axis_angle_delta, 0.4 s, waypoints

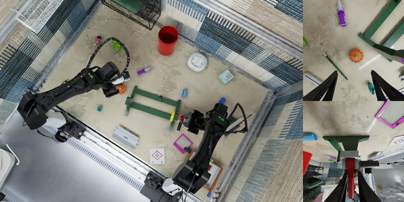R 333 -205 137, -13 63 -77, -98 -21 -1, 24. L 306 183 111, 25 -14 -96, -62 -79 -5, 76. Camera 163 -126 1189, 16 9 -98, 53 -85 0

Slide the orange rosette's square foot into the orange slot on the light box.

right gripper: 2.4
left position: -0.3 -0.2 -3.0; rotation: -0.27 0.82 -0.51 3.5; gripper: 7.6
